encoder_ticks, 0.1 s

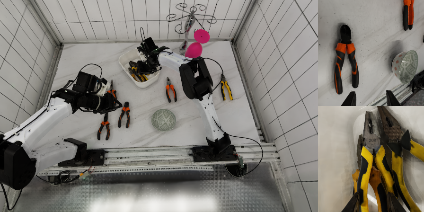R joints 31 137 111 -35 -18 19, 460 41 48, 23 50 -83, 36 -84 -40, 33. L joints -21 61 40 -41 28 -32, 200 139 130, 21 -58 -78, -2 -80 59, 35. Camera -183 -34 845, 47 -2 -88, -4 -100 1
2403,3610,3312,1649,1846,2259,33,1805,2738,2499,1582,2363,1680,35

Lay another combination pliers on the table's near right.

2415,3642,3355,1667,1842,2277,34,1805,2738,2499,1582,2363,1680,36
